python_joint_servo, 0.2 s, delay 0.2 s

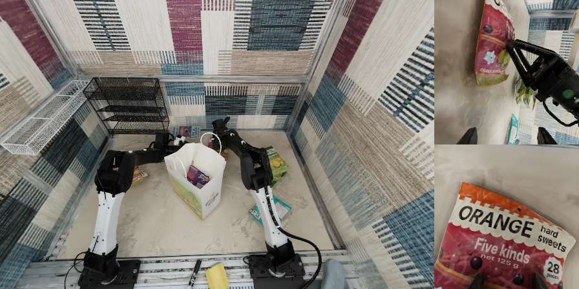R joints 20 143 123 -36 9 12, 588 -122 47, 56 3 -83, 7 -100 1, 40. L joints -15 137 94 9 57 -60, 514 20 79, 22 -93 -31, 7 -30 95, 51. Camera -109 -69 807, 68 -3 -73, -4 -100 1
right.servo_j([0.354, 2.494, 2.149, -0.632, 0.160, 0.217])
right.gripper.move(0.040)
left.servo_j([-0.264, 2.392, 1.638, 0.164, 0.990, -1.045])
left.gripper.move(0.051)

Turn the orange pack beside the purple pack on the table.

right.servo_j([0.348, 2.495, 2.167, -0.748, 0.080, 0.139])
left.gripper.move(0.052)
